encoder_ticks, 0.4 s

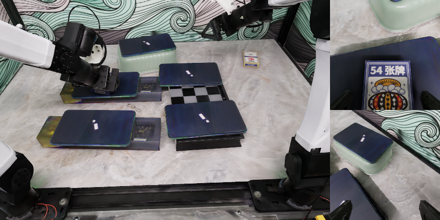R joints 2 111 85 -19 -36 -30, 504 -186 169, 55 61 -57, 74 -68 -1, 90. L joints -21 89 43 -4 -6 -7, 364 176 72, 64 -15 -75, -22 -97 0, 90. Camera -218 -13 508, 71 -1 -70, -3 -100 -2
2071,3312,3011,1833,1641,1710,90,1805,3057,2539,2004,1982,1970,90

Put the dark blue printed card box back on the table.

2071,3313,3011,1833,1641,1710,90,1802,3065,2539,2019,1978,1970,90
